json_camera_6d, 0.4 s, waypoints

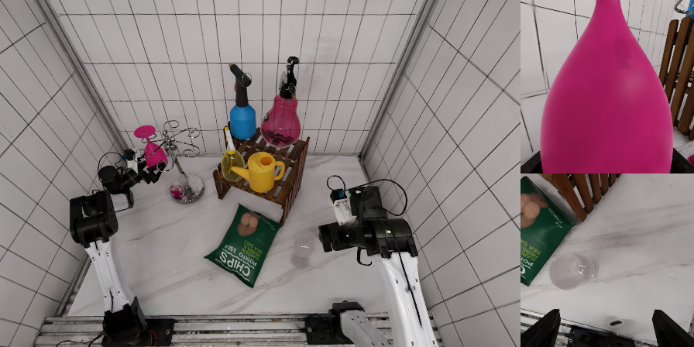R 216 171 703, -11 24 97, 97 -17 15, 87. L -423 -53 1018, 66 -61 43, 75 49 -46, 81. Camera 887, 0 -65 -76
{"right": {"position": [0.216, 0.171, 0.703], "rotation": [-0.197, -0.958, 0.210, 0.974, -0.166, 0.154], "gripper": 0.087}, "left": {"position": [-0.423, -0.053, 1.018], "rotation": [-0.066, -0.626, -0.777, 0.746, 0.486, -0.456], "gripper": 0.081}}

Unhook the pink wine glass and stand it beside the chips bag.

{"right": {"position": [0.216, 0.170, 0.703], "rotation": [-0.196, -0.958, 0.210, 0.974, -0.166, 0.154], "gripper": 0.088}, "left": {"position": [-0.425, -0.052, 1.011], "rotation": [-0.062, -0.616, -0.785, 0.742, 0.497, -0.449], "gripper": 0.062}}
